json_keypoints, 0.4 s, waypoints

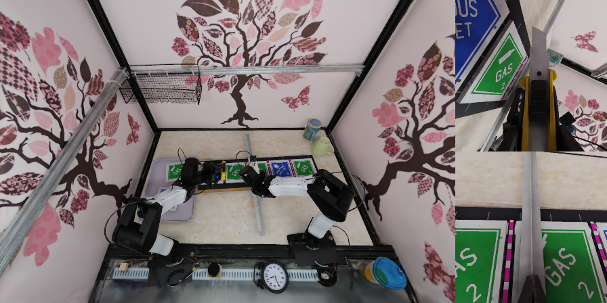R 336 -103 73, 78 -8 -62, -5 -100 6, 2. L 327 56 142, 46 -81 -37, 47 -13 87, 40. Camera -148 54 902, 61 -4 -79, -10 -99 -3
{"right": {"points": [241.6, -93.4, 146.8, 336.1, -91.7, 72.1, 335.0, -113.9, 73.5]}, "left": {"points": [271.6, 153.1, 187.1, 340.8, 52.4, 168.3, 312.5, 60.4, 116.3]}}

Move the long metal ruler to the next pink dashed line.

{"right": {"points": [248.1, -92.8, 148.4, 346.6, -86.6, 79.5, 345.8, -106.5, 79.4]}, "left": {"points": [278.6, 150.9, 197.2, 341.9, 53.8, 164.7, 332.9, 55.9, 147.0]}}
